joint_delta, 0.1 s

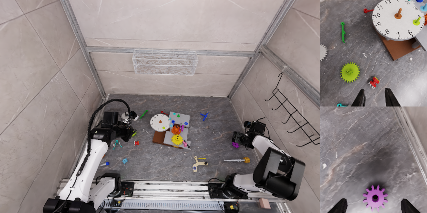R joints -29 79 40 -22 -3 -8, 282 -456 73, 45 -20 -87, -37 -93 2, 71. L joints -3 56 50 -47 23 28, 258 225 203, 53 -42 -73, -63 -77 -1, 26. Camera -119 83 849, 65 -1 -76, 1 -100 3

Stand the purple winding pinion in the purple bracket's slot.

R496506487503505504501 L563482510473561554499
